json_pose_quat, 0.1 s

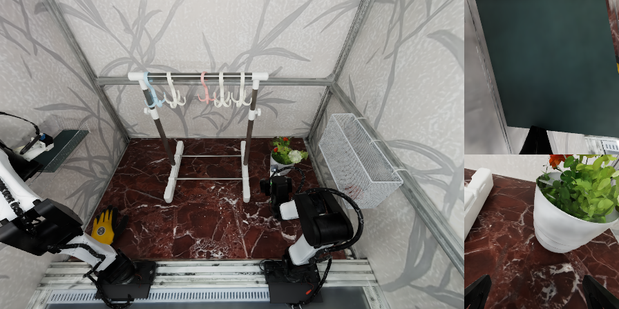R 376 -292 82, 90 -13 -42, -5 -98 21, 93. L 232 577 340, 35 35 -87, -28 -84 -46, 0. Camera -147 -76 843, 67 -1 -74, -1 -100 1
{"right": {"position": [0.376, -0.292, 0.082], "rotation": [0.101, 0.843, 0.034, 0.528], "gripper": 0.093}, "left": {"position": [0.232, 0.577, 0.340], "rotation": [0.213, -0.949, 0.181, -0.144], "gripper": 0.000}}

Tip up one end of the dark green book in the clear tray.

{"left": {"position": [0.258, 0.570, 0.337], "rotation": [0.207, -0.931, 0.253, -0.159]}}
